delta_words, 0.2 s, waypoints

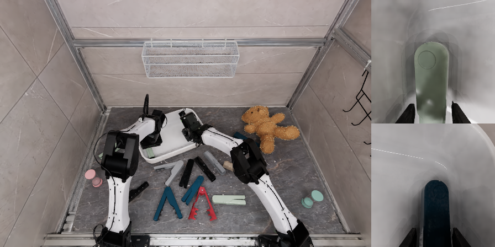R 28 845 658, -7 71 71, 85 -33 41, 40. L -197 848 553, -30 94 15, 89 22 40, 39. Camera 879, 0 77 64, 100 1 0

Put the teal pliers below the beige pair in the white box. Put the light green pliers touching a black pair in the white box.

R left 3 up 22 near 3 tipaway 1 tipleft 1 close 1 L right 3 up 17 near 1 tipaway 1 open 1
